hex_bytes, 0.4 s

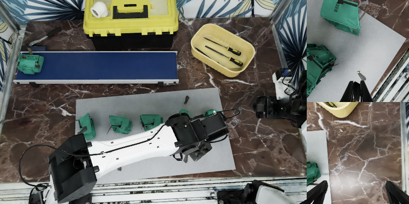R 378 723 293, 0 90 43, 100 -1 1, 92. L 137 764 185, 28 94 18, 59 -2 -81, 14. Camera 871, 0 92 39, 100 0 0

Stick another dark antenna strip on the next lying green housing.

8008008008008008000136A158773B91E7E54BCE5D
